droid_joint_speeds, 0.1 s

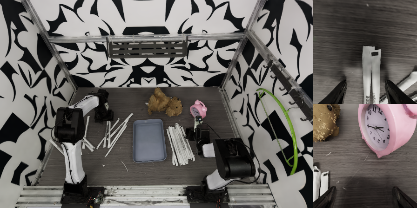R joints 3 89 19 34 4 1, 352 -297 31, 81 -3 -59, -1 -100 3, 84. L joints -4 126 96 -56 -1 -11, 421 267 16, 2 1 -100, 11 -99 0, 56. Camera -144 -61 894, 63 0 -78, 0 -100 -1

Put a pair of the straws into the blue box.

[0.00, 0.00, 0.00, 0.00, 0.00, 0.00, 0.00, 0.00, 0.01, 0.02, -0.02, 0.00, 0.01, 0.35]
